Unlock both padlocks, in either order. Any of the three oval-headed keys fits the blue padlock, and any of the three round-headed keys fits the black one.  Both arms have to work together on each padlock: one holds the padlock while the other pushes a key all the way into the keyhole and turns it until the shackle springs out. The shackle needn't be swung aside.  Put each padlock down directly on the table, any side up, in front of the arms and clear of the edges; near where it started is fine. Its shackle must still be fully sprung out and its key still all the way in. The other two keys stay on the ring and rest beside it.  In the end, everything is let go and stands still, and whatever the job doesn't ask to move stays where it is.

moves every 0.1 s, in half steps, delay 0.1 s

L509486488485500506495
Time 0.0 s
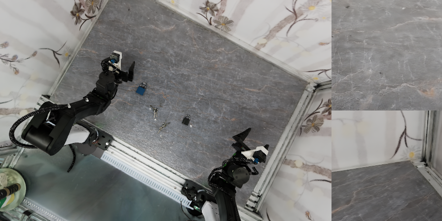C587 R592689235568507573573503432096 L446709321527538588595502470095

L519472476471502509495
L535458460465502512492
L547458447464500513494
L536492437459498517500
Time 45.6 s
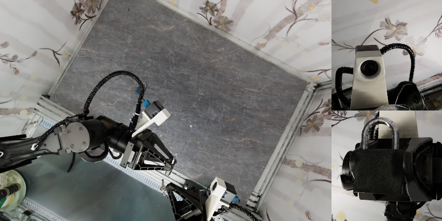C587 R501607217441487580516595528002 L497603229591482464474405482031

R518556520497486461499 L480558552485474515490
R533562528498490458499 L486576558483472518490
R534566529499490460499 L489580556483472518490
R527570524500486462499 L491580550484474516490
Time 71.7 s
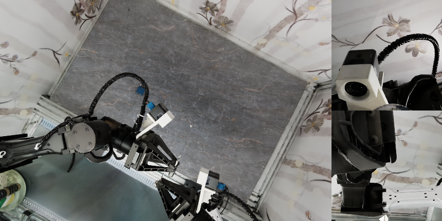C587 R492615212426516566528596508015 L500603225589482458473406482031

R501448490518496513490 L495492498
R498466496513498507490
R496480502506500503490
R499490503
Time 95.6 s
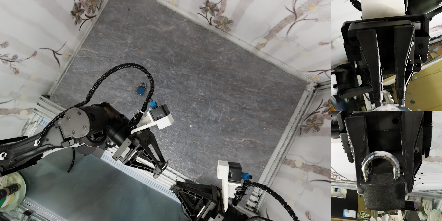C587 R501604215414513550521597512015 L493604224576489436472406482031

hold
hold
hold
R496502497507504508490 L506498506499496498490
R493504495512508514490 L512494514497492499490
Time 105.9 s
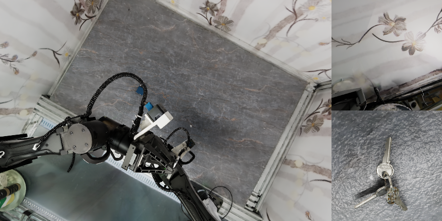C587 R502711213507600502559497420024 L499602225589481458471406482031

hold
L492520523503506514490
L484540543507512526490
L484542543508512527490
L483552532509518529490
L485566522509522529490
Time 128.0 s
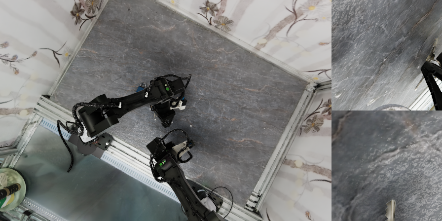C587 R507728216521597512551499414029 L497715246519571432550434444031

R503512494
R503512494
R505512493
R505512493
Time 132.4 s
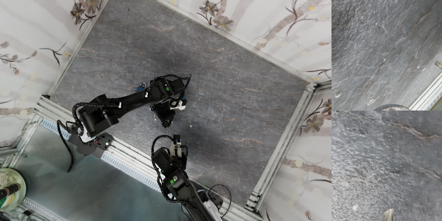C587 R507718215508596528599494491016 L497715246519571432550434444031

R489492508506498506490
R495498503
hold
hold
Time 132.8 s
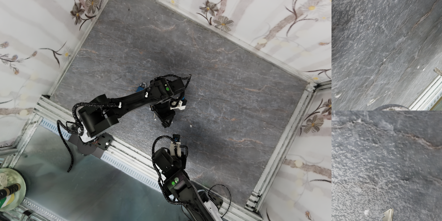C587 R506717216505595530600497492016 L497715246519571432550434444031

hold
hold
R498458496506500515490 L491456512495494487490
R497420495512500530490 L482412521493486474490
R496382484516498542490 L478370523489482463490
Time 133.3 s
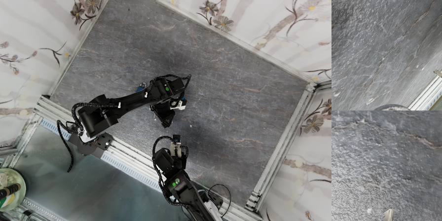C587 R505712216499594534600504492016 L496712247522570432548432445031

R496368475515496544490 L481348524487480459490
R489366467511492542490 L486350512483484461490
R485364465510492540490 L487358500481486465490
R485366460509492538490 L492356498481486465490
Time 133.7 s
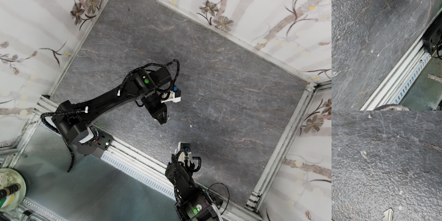C587 R505690213476586545595530495016 L492689250542562434540421452031

R486366458508494539490 L498346501483486464490
R486366458508496539490 L501338497483484461490
R484364458509496541490 L503336494482484462490
R483362461509496543490 L503340489483484464490
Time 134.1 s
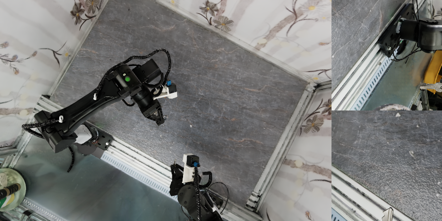C587 R503668207458575551588548502016 L491666250557550435528413459031

R480360463509496543490 L506338490483484464490
R477358467510498544490 L509338488482484462490
R477354469511498546490 L513338486483482459490
R473356476512496551490 L519336481483482457490
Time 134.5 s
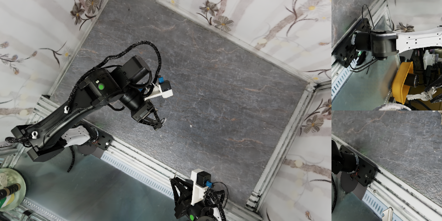C587 R502646202443559556575566507016 L490644246570536438519407468031

R473354483514496551490 L523334476487484455490
R469356494516496555490 L530340468486484453490
R466352505520496558490 L537344464485482451490
R462360523523494560490 L545354457485478447490
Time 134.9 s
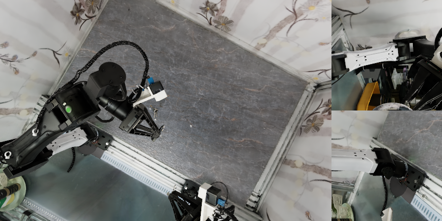C587 R499628199430542558558580512016 L490622239579517442503403476031

R460366535526494561490 L551356456487470443490
R463390541524494553490 L548384467491470446490
R464418535521492543490 L542408486492470452490
R472434531518492533490 L534432504494470460490
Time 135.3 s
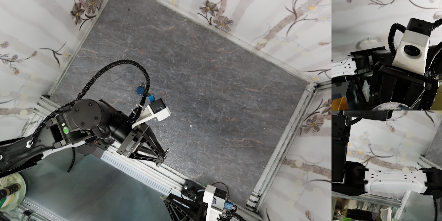C587 R496617203423521561539590519016 L494610227583500444488402482031

R478442526517494527490 L530442509497472465490
R482444521515496524490 L523446508500476466490
R483450518516496521490 L516444505502480467490
R485456519513496520490 L515446506502480467490
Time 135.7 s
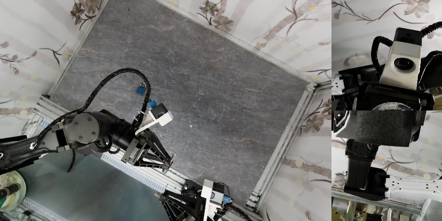C587 R494613206421512560531593522016 L498609225587494451484402484031

R486460521512498518490 L513448502502482467490
R488460520513498516490 L511450503501482468490
R490462515512498514490 L509450509503484471490
R492466511510498510490 L506450515503486471490
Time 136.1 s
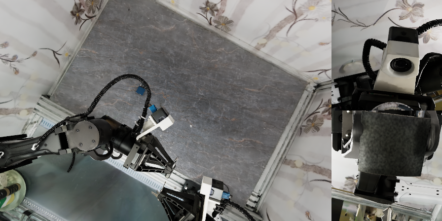C587 R493612208421507560526593524016 L499608223588491453481403484031

R493470508509498509490 L504450516502488474490
R495472507509498509490 L503452514503488476490
R495472507508498507490 L503456514503488476490
R495474507508498507490 L503456514503490476490
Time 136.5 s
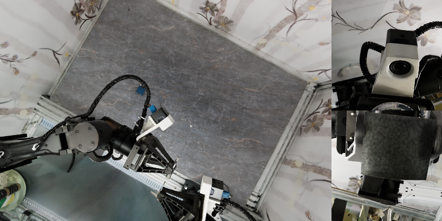C587 R492611209420505560525594525016 L499607224589489455480403484031

R494478506507498505490 L501458511504492478490
R497480504507500505490 L501466506504494482490
R500484500505500504490 L500474504502496487490
R501488497 L501482502501498490490
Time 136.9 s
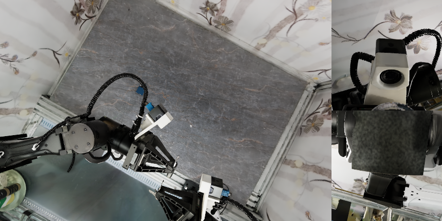C587 R491608210420502560523593527016 L499604225589483458474405483031

R501494497 L500488500503500494490
R501498497 L501494497
hold
L504502498
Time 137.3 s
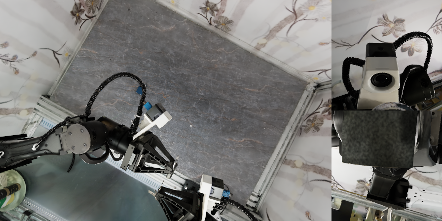C587 R491608210420501560522594528016 L499602225589481458471406482031

hold
hold
hold
L496496497
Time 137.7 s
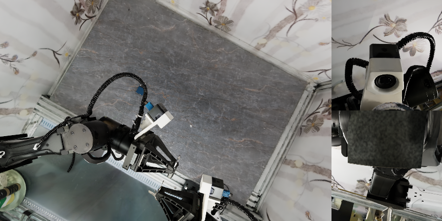C587 R491608210420501560522594528016 L500603225589481458472406481031

L496498497
L496498497
hold
hold
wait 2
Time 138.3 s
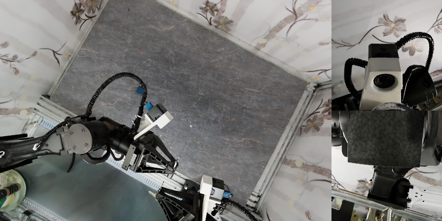C587 R492608209420501560522593528015 L500602225589481458471406481031

hold
hold
hold
hold
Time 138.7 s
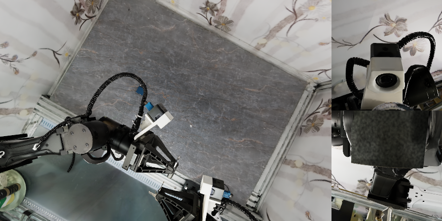C587 R492608209420501560522593528015 L500603225589482458472406481031

hold
R508496507501500497490
R516490512503498496490
R515490515
R503498514503494496490
R493508508500492496490
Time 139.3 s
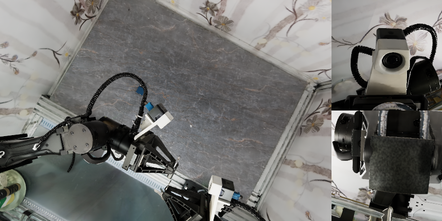C587 R496605212422499562522593529015 L500603225589482458472406481031

R491508509500492496490
R494504510501494497490
R496502509
R497502506
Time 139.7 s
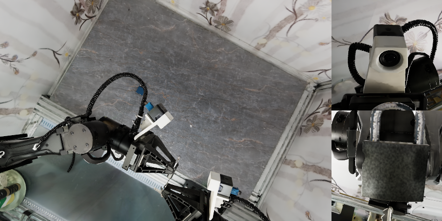C587 R495606213420501560522593528015 L500602225589482458472406481031

R497500504
R497500504
R495500503
R495500503
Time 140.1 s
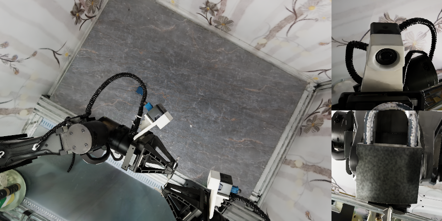C587 R495606213420501560522593528015 L499602225589482458471406481031

R496498505
R497498504
hold
hold
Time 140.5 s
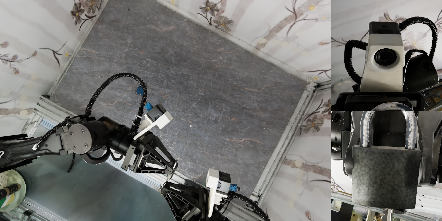C587 R494606214419501559522593528015 L499602225589482458471406481031

R502496499
hold
hold
hold
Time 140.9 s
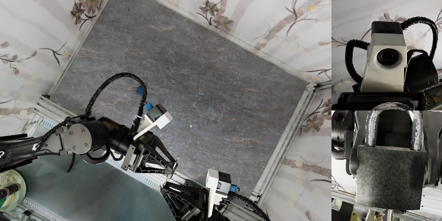C587 R494606213419501559522593530015 L499602225589482458471406481031

hold
hold
R501502502502500499490
R501500502
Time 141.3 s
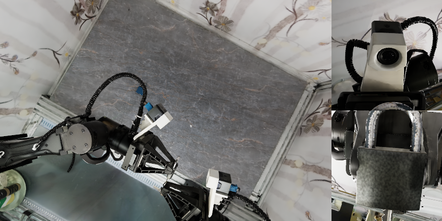C587 R494605213419501559522593530015 L499602225589482458471406481031

hold
R502502504
R502500504
R501500506
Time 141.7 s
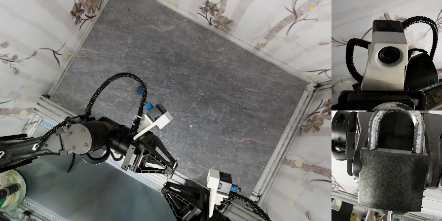C587 R495605214419500559523593530015 L499602225589482458471406481031

R499500507
R501498511
R502498512
R501498511
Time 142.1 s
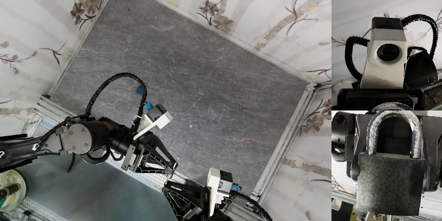C587 R495605214419501558522593530015 L499602225589481458471406481031

R502496508
R501496506
R501496506
R502498508
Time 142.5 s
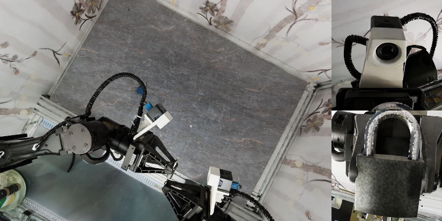C587 R495605214418501558522593530015 L499602225589481458471406481031

R502498508
R501498506
R501498506
R501498506
R501498506
R500500504
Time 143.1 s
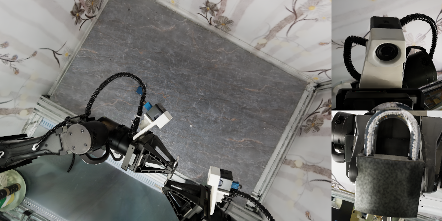C587 R495605215418501558522593530015 L499602225589481459471406481031

R500500504
R502500504 L502504499
R502500504 L502504499
L502504499
L502504499
R502500504 L502504499
R502500504
L502504499
R501500506
R502498508
R503498510
R505498509 L502504499
R505498509 L501504497
R503498505
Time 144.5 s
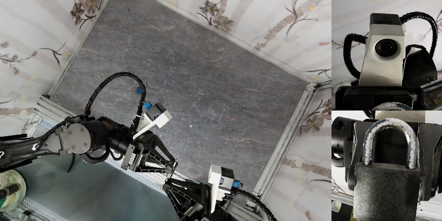C587 R496604218420500561523592530015 L499602225588482457472406481031

R497500490 L504498503
R495500487497494499490 L503498505
R495500487497494499490 L503498505
R495500487497494499490 L503498505
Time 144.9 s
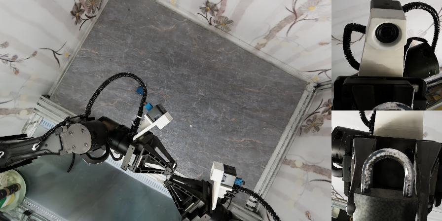C587 R496604218421500561523592530015 L499602225588482457471406481031

R495502487497494499490 L504500503
R497504486497494499490
R495504487497494499490 L504500503
R496504488 L502500504
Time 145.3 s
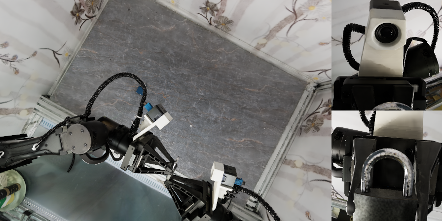C587 R496604218421500561523593530015 L499602225588481457471406481031

R497504490 L502500504
R496504493 L502500504
R496506493 L503500505
R495506496 L503500505
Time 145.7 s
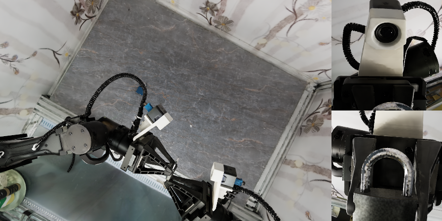C587 R496604218420501560523593530015 L499602224588481457471406481031

R498504496 L503500505
R497506499 L502500504
R496504497 L502500504
R497504499 L502500504
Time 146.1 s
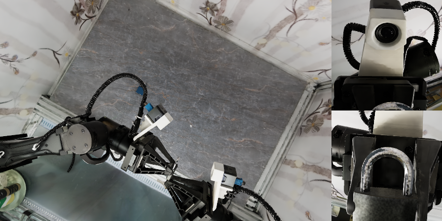C587 R496604218420501560523593529015 L499602225589482457471406481031

R497504499 L502500504
R497504499
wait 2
R499502503
R500500504
R501498506
R503496505
R504496507
R505494509
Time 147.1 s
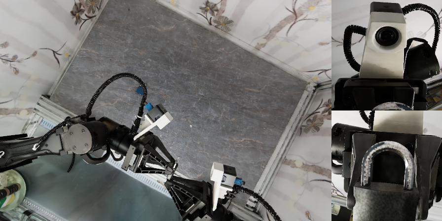C587 R497604218420501560523593529015 L499602225589482458472406481031

R503494510
R502494508
R502494508
R502494508
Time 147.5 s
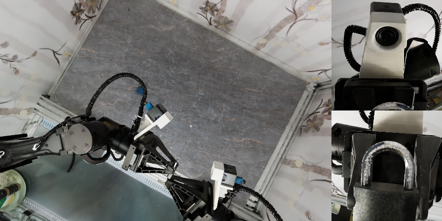C587 R497604218419501559523593529015 L500602225589481458472406481031

R502494508
R501494506
R501496506
R503498505
R503498505
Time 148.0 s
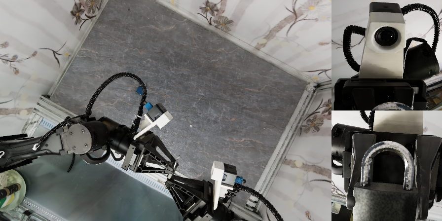C587 R497604218419501559523593529015 L500602225589481459471406481031

R503498505
R503498505
R502498504
R502498504
R502498504
R502498504
hold
R502496504504498503490
R504496507505494504490
R502496508504500500490
R500496504503506494490
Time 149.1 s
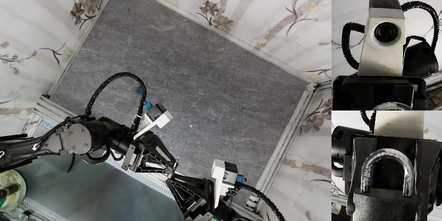C587 R497604219418500558522593531015 L500602226589481459471406481031

R502496504501506497490 L498502496
R503496505500504500490 L498502496
R503500505 L500504496
R502500504 L500504496
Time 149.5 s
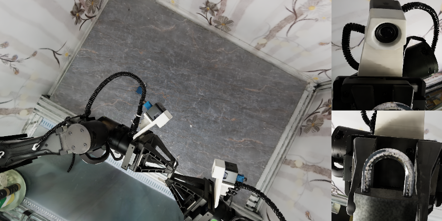C587 R497603219419501559523592531015 L499601226589480459471406481031

L500504496
R502500504 L501504497
R503500505 L501504497
R502500504 L501504497
L501504497
L501504497
R502500504 L501504497
R502500504 L499504498
R502500504 L499504498
R502500504 L501504497
R502500504 L499504498
R502498504508496514490 L499502498493506488490
R502498504513492527490 L499502498487512473490
R500498500516484537490 L498502496483516461490
R496488497518480542490 L494490494482518450490
